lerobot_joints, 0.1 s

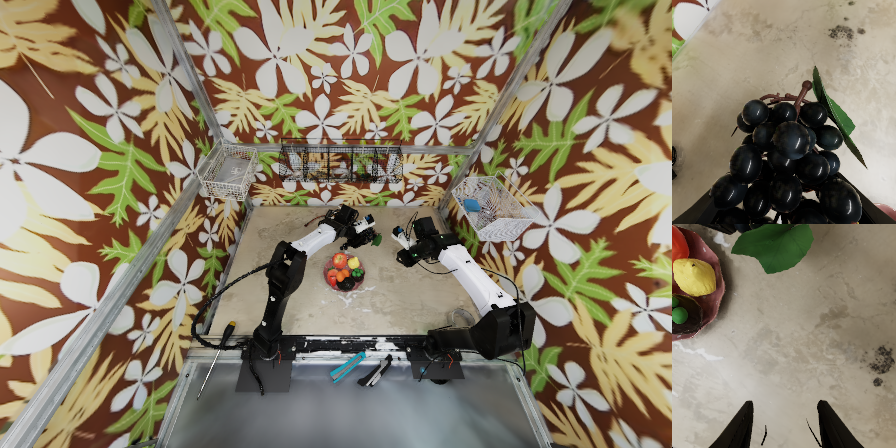R joints 12 79 70 -58 -8 -23, 305 -216 166, 34 20 -92, 57 -82 4, 49. L joints -34 124 102 -26 23 27, 436 -65 125, 28 -65 -70, -93 -35 -5, 67. Camera -114 60 885, 63 0 -77, 0 -100 0
{"right_j1.pos": 11.9, "right_j2.pos": 79.3, "right_j3.pos": 69.7, "right_j4.pos": -57.8, "right_j5.pos": -7.9, "right_j6.pos": -22.7, "right_grip.pos": 51, "left_j1.pos": -34.1, "left_j2.pos": 123.8, "left_j3.pos": 102.0, "left_j4.pos": -26.2, "left_j5.pos": 22.8, "left_j6.pos": 26.7, "left_grip.pos": 70}

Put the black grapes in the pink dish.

{"right_j1.pos": 11.9, "right_j2.pos": 79.3, "right_j3.pos": 69.7, "right_j4.pos": -57.8, "right_j5.pos": -7.9, "right_j6.pos": -22.7, "right_grip.pos": 51, "left_j1.pos": -31.3, "left_j2.pos": 109.1, "left_j3.pos": 84.1, "left_j4.pos": -26.5, "left_j5.pos": 31.0, "left_j6.pos": 37.5, "left_grip.pos": 27}
